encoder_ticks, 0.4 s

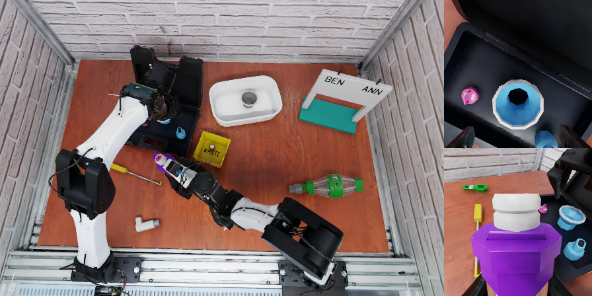R joints 56 111 48 44 2 -7, 291 116 100, 56 76 -34, 83 -55 13, 46. L joints -18 127 110 -56 -12 -34, 485 175 91, 33 10 -94, 29 -96 0, 81. Camera 67 -30 911, 34 0 -94, 2 -100 1
2689,3317,2598,2550,2075,1963,46,1840,3490,3294,1411,1913,1662,81

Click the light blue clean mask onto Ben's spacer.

2689,3317,2598,2550,2075,1963,1,1847,3523,3291,1448,1916,1675,77
